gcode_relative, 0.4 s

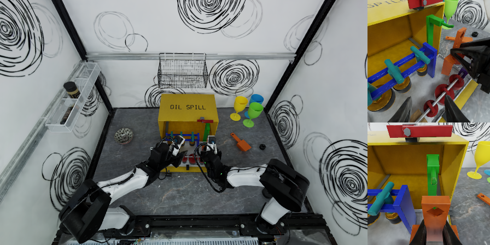R 354 -84 139, 96 -2 -28, -1 -100 2, 22. L 310 58 164, 67 -61 -42, -67 -74 -1, 43. Camera -119 63 901, 64 -2 -77, -1 -100 1

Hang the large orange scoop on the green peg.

T1 G91 G1 X1.7 Y0.2 Z0.6 A-0.1 B0.2 C-0.1 S9.6
T2 G91 G1 X0.0 Y0.0 Z0.0 A0.0 B0.0 C0.0 S42.6
